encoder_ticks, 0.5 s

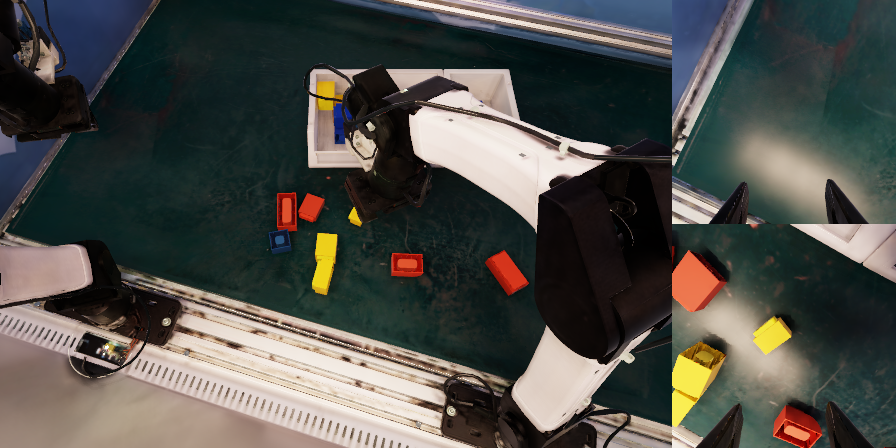R joints 45 106 77 -54 -2 3, 248 -46 81, 4 10 -99, 67 -74 -5, 55. L joints 31 67 54 -57 1 1, 215 428 151, 30 16 -94, 49 -87 1, 52. Camera -87 -78 699, 42 13 -90, 28 -96 -1
2565,3252,2927,1429,2024,2086,55,2403,2813,2660,1404,2065,2060,52

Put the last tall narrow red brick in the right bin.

2626,3352,3080,1396,2001,1841,55,2403,2813,2660,1404,2065,2060,52
